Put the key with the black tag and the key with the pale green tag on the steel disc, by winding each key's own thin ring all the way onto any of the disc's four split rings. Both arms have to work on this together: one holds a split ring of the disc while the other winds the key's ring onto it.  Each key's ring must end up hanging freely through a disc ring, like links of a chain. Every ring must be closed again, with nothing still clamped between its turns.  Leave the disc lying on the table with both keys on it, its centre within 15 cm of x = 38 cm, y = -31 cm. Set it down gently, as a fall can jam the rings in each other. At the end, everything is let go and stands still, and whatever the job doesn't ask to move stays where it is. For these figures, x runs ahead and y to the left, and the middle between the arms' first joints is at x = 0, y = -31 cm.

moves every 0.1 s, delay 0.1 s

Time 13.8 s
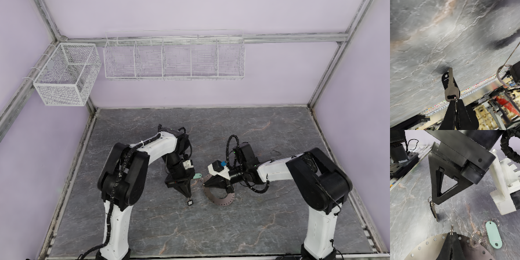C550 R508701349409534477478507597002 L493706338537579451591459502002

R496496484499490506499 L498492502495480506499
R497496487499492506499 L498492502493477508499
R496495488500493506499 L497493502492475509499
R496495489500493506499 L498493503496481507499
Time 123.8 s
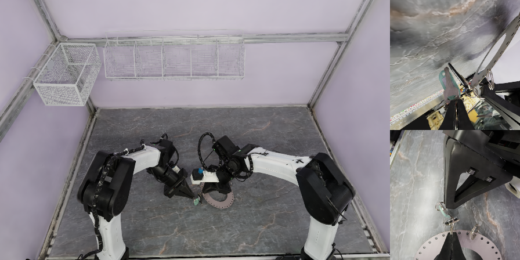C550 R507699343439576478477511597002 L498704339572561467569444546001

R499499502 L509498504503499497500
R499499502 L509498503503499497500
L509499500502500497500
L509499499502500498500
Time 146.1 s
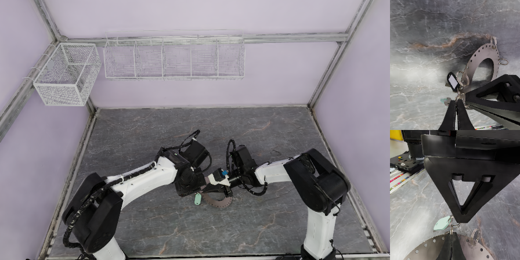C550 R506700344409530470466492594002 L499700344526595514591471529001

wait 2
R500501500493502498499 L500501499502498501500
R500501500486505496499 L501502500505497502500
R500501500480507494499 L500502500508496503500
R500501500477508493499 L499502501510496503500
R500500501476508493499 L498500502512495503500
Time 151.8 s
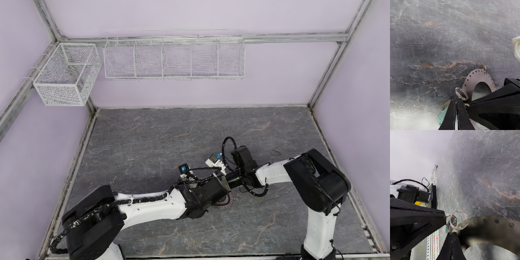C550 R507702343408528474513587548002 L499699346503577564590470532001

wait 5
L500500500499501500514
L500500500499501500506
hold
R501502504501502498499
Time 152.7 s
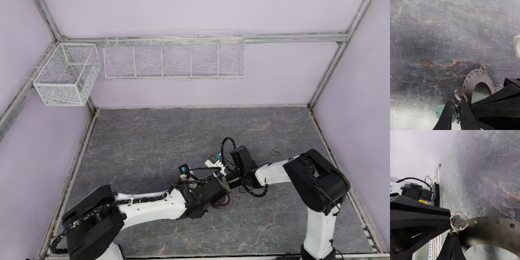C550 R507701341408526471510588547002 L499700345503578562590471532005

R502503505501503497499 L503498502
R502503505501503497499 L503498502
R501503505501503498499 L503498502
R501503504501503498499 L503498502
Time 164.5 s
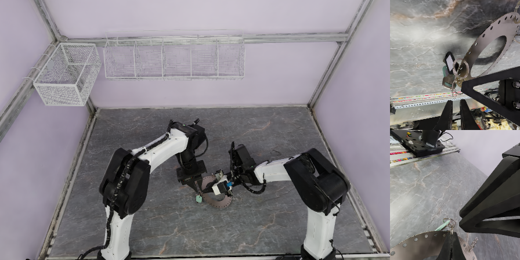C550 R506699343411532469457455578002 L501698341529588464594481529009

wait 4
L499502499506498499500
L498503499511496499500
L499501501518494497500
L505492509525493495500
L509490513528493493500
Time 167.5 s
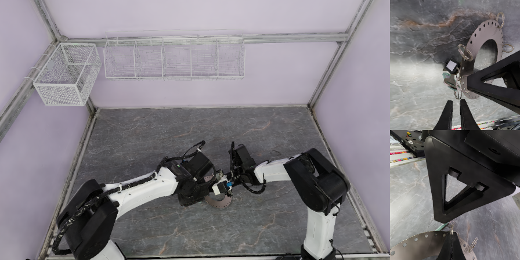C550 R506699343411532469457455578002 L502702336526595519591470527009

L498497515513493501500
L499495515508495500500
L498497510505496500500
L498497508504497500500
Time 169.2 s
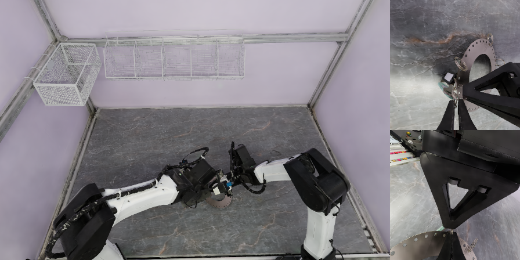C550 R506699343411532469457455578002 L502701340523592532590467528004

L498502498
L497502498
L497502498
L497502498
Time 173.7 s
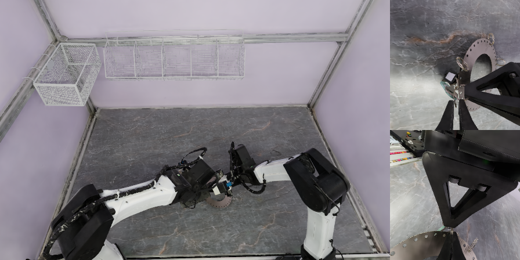C550 R506699343411532469457455578002 L498703338519594530591473530011

L514492506502501494500
L521489510504501491500
L523488511505501489500
L524488513505501488500
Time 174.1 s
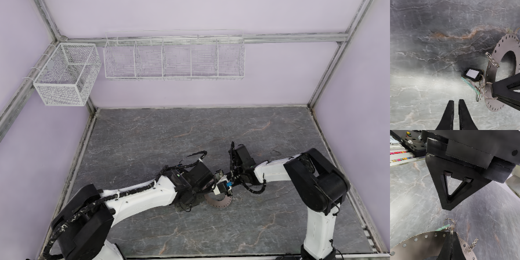C550 R506699343411532469457455578002 L494704336513595527593479531005

L525489513505501488500
L525489513506501487500
L526489512506502487500
L527488513506502487500
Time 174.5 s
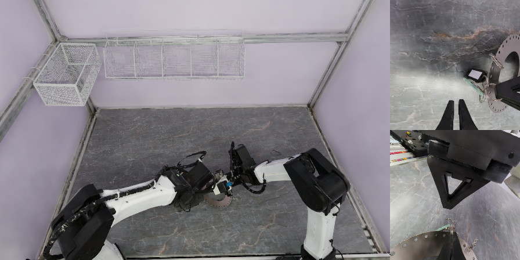C550 R506699343411532469457455578002 L493705336511596526593480531005

L530485515507502486500
L530484515507502486500
L530484515507502486500
L529484515506502486500
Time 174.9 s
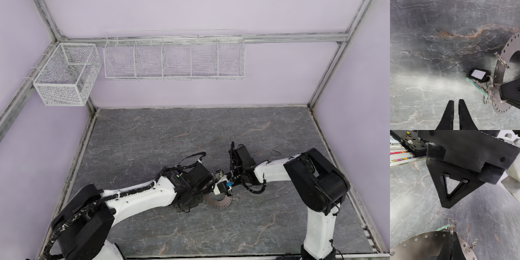C550 R506699343411532469457455578002 L494705336512596527593479531005

L527485513506502487500
L524486512505501489500
L519488511505501491500
L513491508504500494500
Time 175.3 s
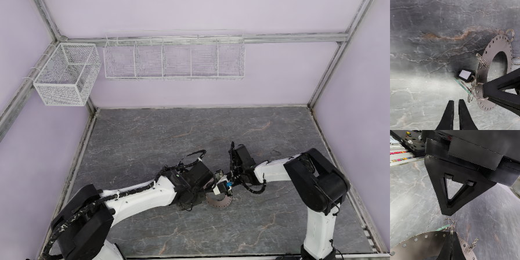C550 R506699343411532469457455578002 L499702338520593530591471529005

L507496504502500497500
L503499502
hold
hold
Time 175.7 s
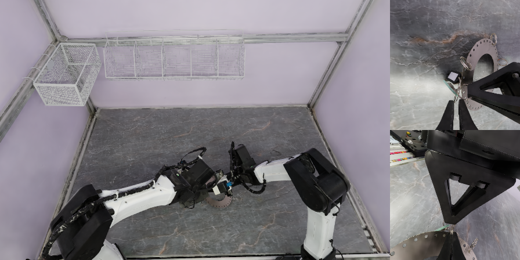C550 R506699343411532469457455578002 L501701340524592532590467529005

L499502499
L498502499
L498502499
L498502499
L498502499
L498502499
L498501500
L499501499
L499501499
hold
L498502500507498499500
L497502500515497497500
L497502500521496495500
L498498503525494493500
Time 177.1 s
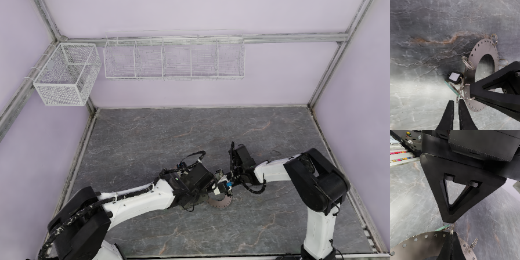C550 R506699343411532469457455578002 L499703338524589538590465526005

L501494510528493491500
L502493513530492490500
L503492514530492489500
L504489514531492488500
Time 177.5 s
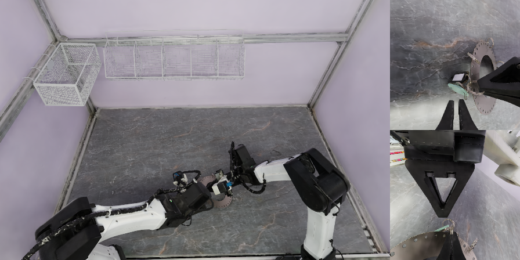C550 R506699343411532469457455578002 L498705337526577559588456519005

L505487515531492487500
L505485514532492487500
L504486513524493490500
L503486511517495493505
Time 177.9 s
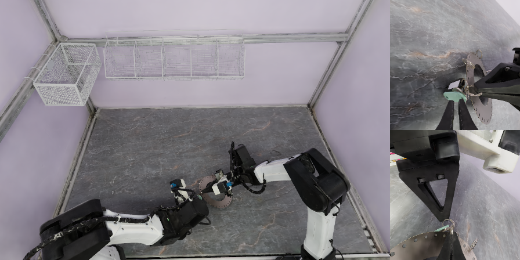C550 R506699343411532469457455578002 L499704340528556578582444511006

L502484510511496494505
L500490506507497497500
L499495503505499499500
L499497501504499500500
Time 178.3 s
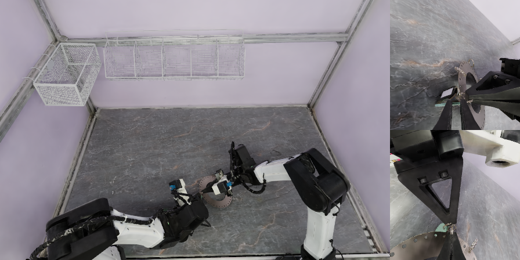C550 R506699343411532469457455578002 L500700342528550582580440509009

hold
hold
hold
L499502500
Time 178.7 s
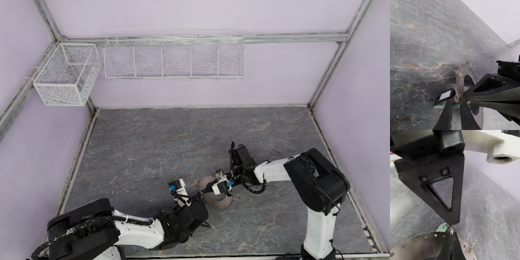C550 R506699343411532469457455578002 L500700342528548583580440508009

L499502500
L499502499
L499502499
L499502499
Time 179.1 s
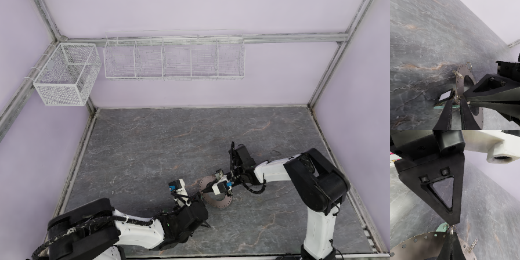C550 R506699343411532469457455578002 L500700342527548583580441508010

L499502499
L499502499
hold
hold
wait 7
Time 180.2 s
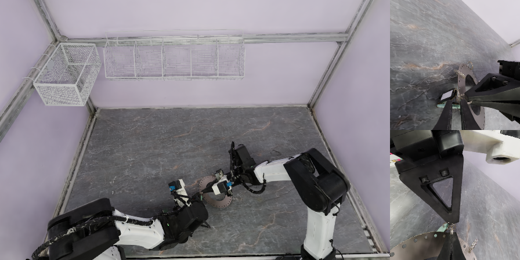C550 R506699343411532469457455578002 L499700342527549583580441508010

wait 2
L500499498
L500498497
L499497495
L499495495
R500500500495502499499 L499493497495499503500
R500501499489504497499 L500491500490497508500
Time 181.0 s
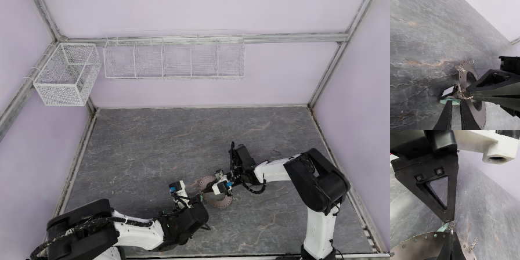C550 R506699343411532469457456579002 L499701340527551582582443509010

R501501499485506496499 L503490502485496511500
R500500499482507495499 L504491503482496513500
R500500500481508495499 L498498499480497516500
R500499501480508495499 L493506497478497520500
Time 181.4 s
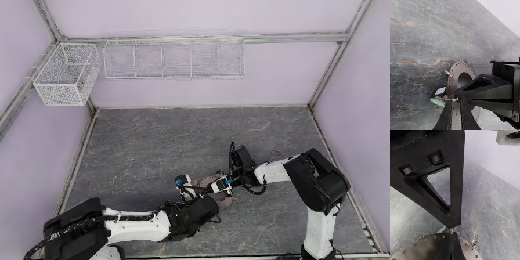C550 R506700343410532469460470587002 L504696342521563575586451517010

R500498501480508494499 L490509495476497521500
R499498501480508494499 L491507495476496521500
R499498501486506496499 L489505495483497515500
R500498502491505498499 L488506493488498510500
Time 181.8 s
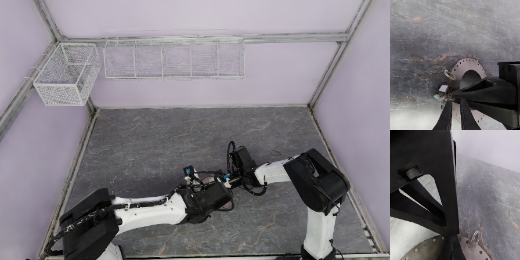C550 R507701343410531469465490593002 L504697342506579561592472527010

R500497502496503499499 L486506493493498507500
R499497503 L491503497496498504500
R499496503 L495500500498498502500
R499496503 L498499501
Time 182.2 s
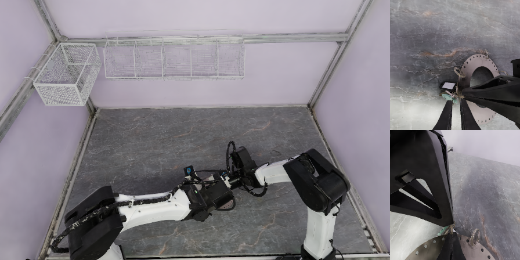C550 R507701342410531470466493594002 L501699340502582558593477528010

R499496503 L500498502
R498496503 L501498502
R499497502 L501499502
R499497502
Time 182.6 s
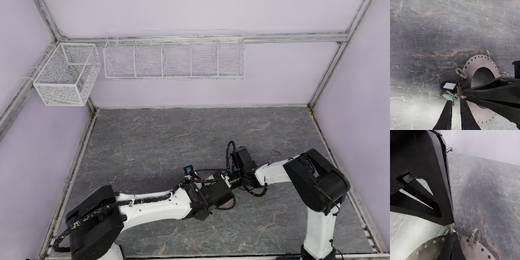C550 R507701343410531470467494594002 L501698340501582557593478530010

R499497502
R499497502
R500498502
hold
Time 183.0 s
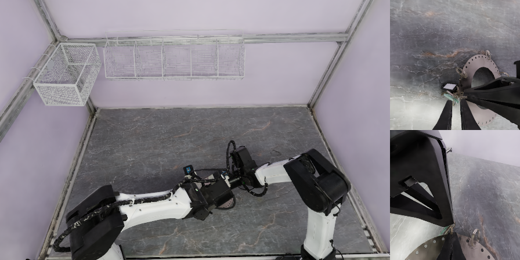C550 R506700343410530470467493594002 L501698340501582557593478530010

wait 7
L499500500
L497501500
L497502501
L497504502
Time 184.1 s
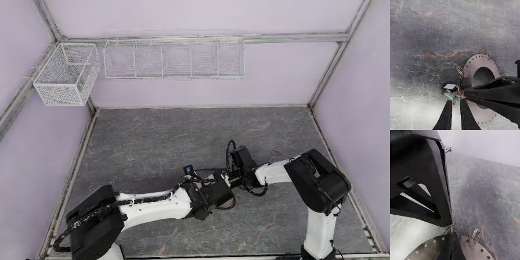C550 R506700343410531471467493594002 L501698341501582557593478530010

L498505502
L499507502
L499507501
L498507500
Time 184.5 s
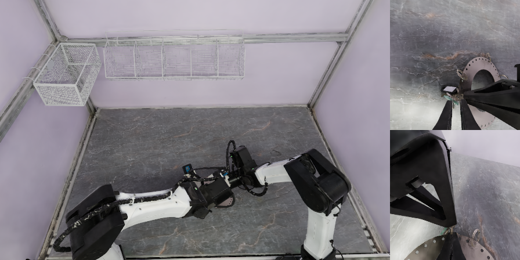C550 R506700343410531471467493594002 L501699342501582557592477531010

L497506499
L497506498
L497506498
L497506498
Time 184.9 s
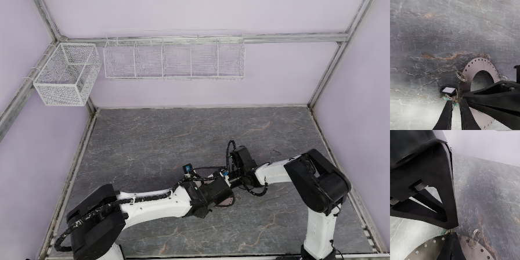C550 R506700343410531470467493594002 L501699342501582557592477531010

L497505498
L499503499
hold
hold
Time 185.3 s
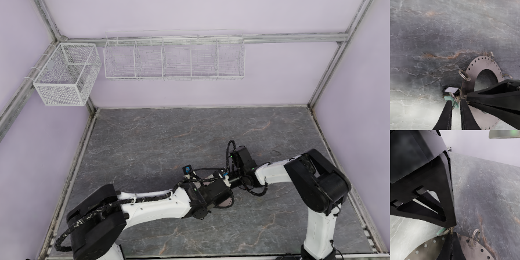C550 R506700343410531470467493594002 L500700342501582557593478530010

hold
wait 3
L500500500500500499495
L500500500500500499495
L500500500500500499495
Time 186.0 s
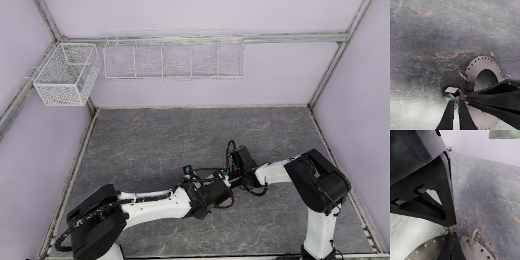C550 R506700343410531471467493594002 L500700342501582557593478530001

hold
hold
hold
L501499500500500500508
hold
L501499500500500500490
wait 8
L501497499500500500514
L500495498500500500514
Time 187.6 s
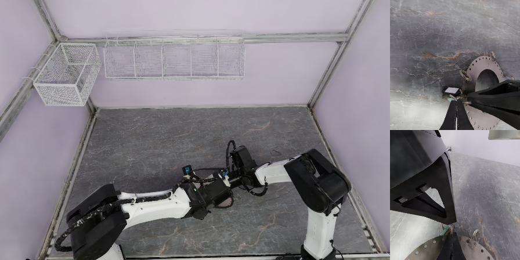C550 R506700343410531471467493594002 L500701342501582557593478530003

L500494497500500500511
L499492496
R500500499493502498499 L498493498494500495500
R500500499485505496499 L498494500489501489500
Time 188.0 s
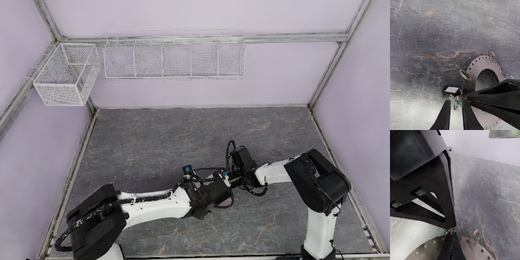C550 R506700343410531471467493594002 L500700341501583555593479530014

R500500500479507494499 L498494501485502485500
R500500500475508493499 L498495502483503483500
R500500500473509492499 L500499499481505483500
R500500499472509492499 L502501497480506483500
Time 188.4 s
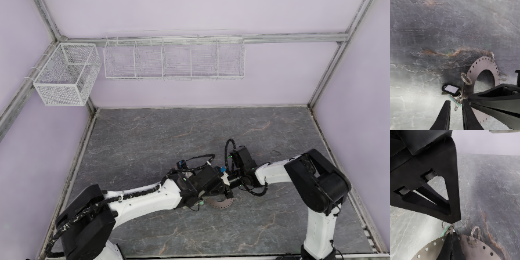C550 R507700343409530471473513595002 L499699343514590542588470536014

R500500500472510492499 L503500496480507482500
R500500500472510492499 L505498496481507481500
R500500500472510492499 L506496496481507481500
R500500499472509492499 L506495496481507481500
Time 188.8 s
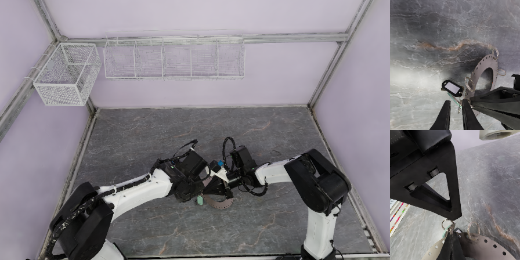C550 R507701343409529471484539591002 L497701344530593523583463541014

R500501499472509492499 L506496496481507481500
R500501499472509492499 L505499496480507481500
R500501500472509491499 L504500495479507481500
R500501500472510491499 L505499495479507481500
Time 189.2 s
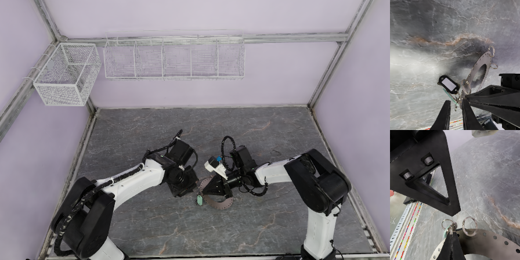C550 R507701343409529472495561579002 L497700345546588506577456547014

R500501500479507493499 L506497493485506486500
R501501500486505496499 L506496492491506490500
R501501500492503497499 L506496491495504494500
R500501500495502498499 L504497494497503496500
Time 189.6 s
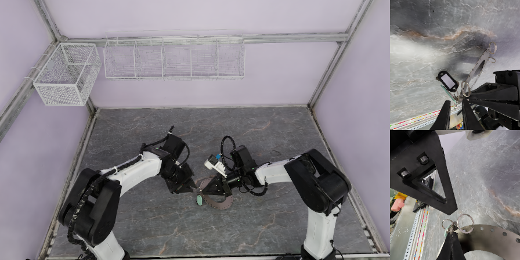C550 R507701342408529472502573568002 L498700344556583495573454550014

R500501499497501499499 L503498496498502498500
L502499497
L502500497
L501501498
